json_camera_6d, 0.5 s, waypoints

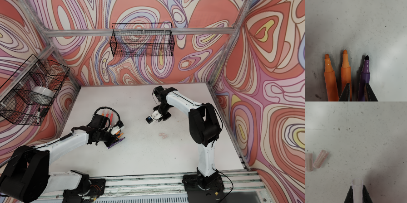R 39 119 827, -21 66 72, -62 -66 42, 13. L -224 230 798, 37 36 86, 65 56 -52, 18. Camera 792, -1 -63 -78
{"right": {"position": [0.039, 0.119, 0.827], "rotation": [-0.754, 0.356, -0.552, -0.621, -0.659, 0.423], "gripper": 0.013}, "left": {"position": [-0.224, 0.230, 0.798], "rotation": [0.663, -0.748, 0.029, 0.651, 0.556, -0.517], "gripper": 0.018}}

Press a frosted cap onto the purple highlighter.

{"right": {"position": [-0.001, 0.108, 0.829], "rotation": [-0.759, 0.381, -0.528, -0.458, -0.889, 0.017], "gripper": 0.000}, "left": {"position": [-0.215, 0.209, 0.812], "rotation": [0.638, -0.770, -0.006, 0.674, 0.561, -0.481], "gripper": 0.019}}
